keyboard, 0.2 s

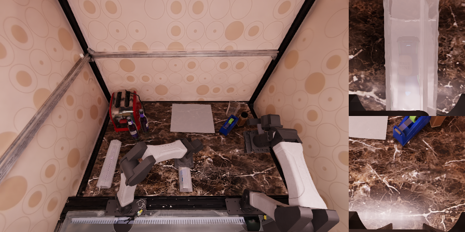R 381 677 333, -1 91 41, 100 0 3, 50. L 50 855 320, -4 97 23, 100 3 5, 50. Camera 876, 0 77 64, 100 0 0

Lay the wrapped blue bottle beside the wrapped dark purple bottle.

R> x1 L> a2 r8 s1 x40
